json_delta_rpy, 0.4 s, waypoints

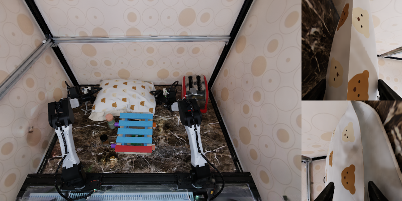R 589 -80 55, 61 75 -26, -20 -18 -96, 55. L 587 316 79, 57 -80 -20, 16 -14 98, 81. Camera -151 -56 866, 64 -1 -76, -1 -100 0

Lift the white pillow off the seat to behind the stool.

{"right": {"position": {"x": 4.0, "y": -2.0, "z": -14.0}, "rotation": {"roll": 1.4, "pitch": -2.9, "yaw": 2.0}, "grip": 0.68}, "left": {"position": {"x": 2.0, "y": 2.0, "z": -16.0}, "rotation": {"roll": -0.6, "pitch": -1.8, "yaw": -1.9}, "grip": 1.00}}
